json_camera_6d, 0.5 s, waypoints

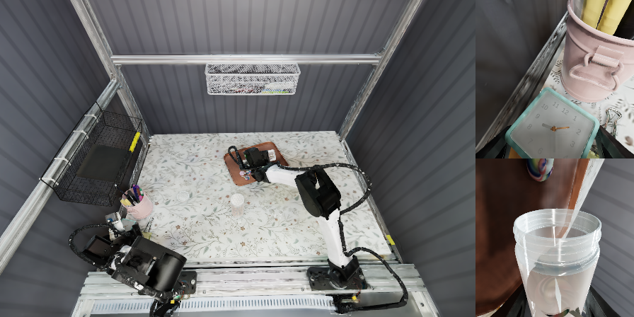R 136 -6 1031, 28 -34 90, -27 -92 -27, 55. L -448 285 828, -32 -23 92, 92 -31 25, 79. Camera 876, 0 -63 -78
{"right": {"position": [0.136, -0.006, 1.031], "rotation": [-0.919, 0.169, 0.356, -0.273, -0.925, -0.265], "gripper": 0.055}, "left": {"position": [-0.448, 0.285, 0.828], "rotation": [-0.226, -0.923, -0.311, 0.918, -0.309, 0.247], "gripper": 0.079}}

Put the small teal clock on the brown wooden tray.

{"right": {"position": [0.135, -0.006, 1.031], "rotation": [-0.920, 0.169, 0.354, -0.272, -0.925, -0.265], "gripper": 0.040}, "left": {"position": [-0.453, 0.274, 0.820], "rotation": [-0.223, -0.912, -0.345, 0.920, -0.314, 0.235], "gripper": 0.050}}
